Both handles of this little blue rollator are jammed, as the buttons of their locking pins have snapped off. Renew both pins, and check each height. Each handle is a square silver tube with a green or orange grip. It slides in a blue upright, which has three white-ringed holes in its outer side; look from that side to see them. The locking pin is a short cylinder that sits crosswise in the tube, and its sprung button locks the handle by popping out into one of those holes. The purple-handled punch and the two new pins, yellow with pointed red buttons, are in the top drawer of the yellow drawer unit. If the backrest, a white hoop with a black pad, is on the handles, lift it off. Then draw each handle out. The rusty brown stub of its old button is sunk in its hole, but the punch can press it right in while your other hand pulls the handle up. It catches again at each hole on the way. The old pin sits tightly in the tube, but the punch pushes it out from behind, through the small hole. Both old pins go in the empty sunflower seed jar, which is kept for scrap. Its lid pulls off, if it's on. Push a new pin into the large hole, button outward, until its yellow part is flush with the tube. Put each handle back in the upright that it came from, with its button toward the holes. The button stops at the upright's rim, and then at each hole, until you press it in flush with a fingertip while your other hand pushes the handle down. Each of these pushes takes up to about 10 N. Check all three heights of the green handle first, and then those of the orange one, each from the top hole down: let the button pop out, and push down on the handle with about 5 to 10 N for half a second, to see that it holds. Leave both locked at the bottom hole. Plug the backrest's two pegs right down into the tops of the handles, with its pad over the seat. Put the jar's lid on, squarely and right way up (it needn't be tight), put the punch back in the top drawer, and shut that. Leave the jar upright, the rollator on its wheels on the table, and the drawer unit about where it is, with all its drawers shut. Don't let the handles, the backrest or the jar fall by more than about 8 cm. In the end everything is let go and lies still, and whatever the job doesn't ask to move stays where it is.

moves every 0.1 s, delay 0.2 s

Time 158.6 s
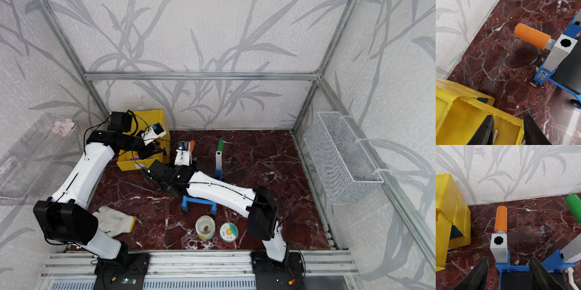C551 R470663364512543590599501486049 L438662380554573543547516413033

R499506497498501496500 L466519504499509521500
R502503497499501496500 L460523504497511523500
R501503497499500496500 L457527501495512524500
R501505497499500496500 L470525495493510518500
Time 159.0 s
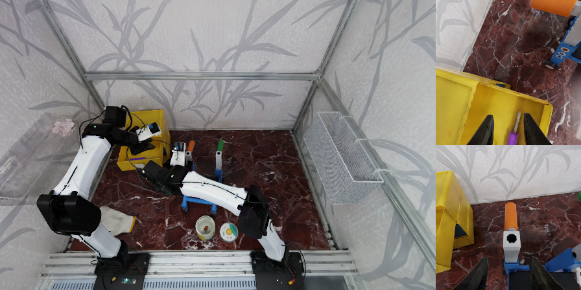C551 R467664365512543589599501486049 L428663384543579544538528412033

R501505497499500496500 L475525490491510516500
R501505497499500496500 L479523489491510514500
R501504498499500497500 L478523489491510513500
R501502499 L482521489491508511500
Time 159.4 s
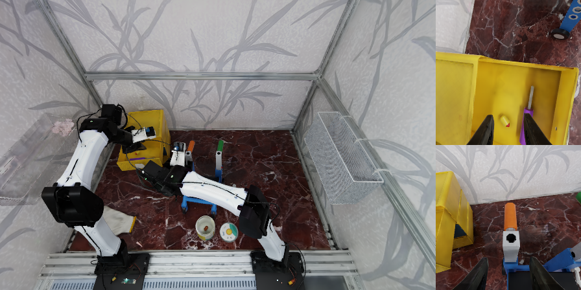C551 R467665364513543589599500486049 L418667386532586538525531408033

L485519489491507509500
L488517490491506507500
L489516491492505506500
L489516491492504505500
